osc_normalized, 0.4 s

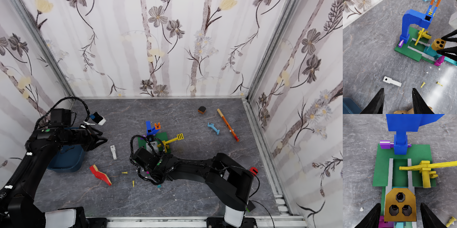R 281 21 95, 68 15 -72, 23 -97 1, 54. L 311 237 215, 45 -54 -71, -76 -65 1, 37. Camera -128 -65 903, 64 0 -77, 0 -100 0

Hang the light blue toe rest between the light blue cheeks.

[0.089, -0.284, 0.182, -0.088, 0.114, -0.093, -0.20, 0.000, 0.000, 0.000, 0.000, 0.000, 0.000, 0.16]
